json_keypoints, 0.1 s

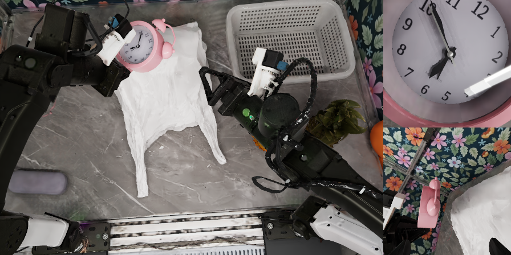R 297 -80 319, 82 55 -15, 22 -56 -80, 78. L 342 118 277, 35 -45 -82, -69 -71 9, 11. Camera -1 -17 894, 31 -1 -95, -6 -100 -1
{"right": {"points": [198.4, -145.9, 337.4, 286.1, -52.8, 358.2, 307.9, -107.2, 280.0]}, "left": {"points": [299.3, 171.8, 375.0, 331.1, 106.7, 278.1, 352.3, 128.5, 275.3]}}

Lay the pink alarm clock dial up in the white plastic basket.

{"right": {"points": [201.7, -133.0, 334.1, 287.9, -43.2, 369.6, 313.8, -87.8, 287.7]}, "left": {"points": [302.3, 155.4, 391.9, 349.2, 91.1, 301.6, 362.9, 105.7, 300.5]}}
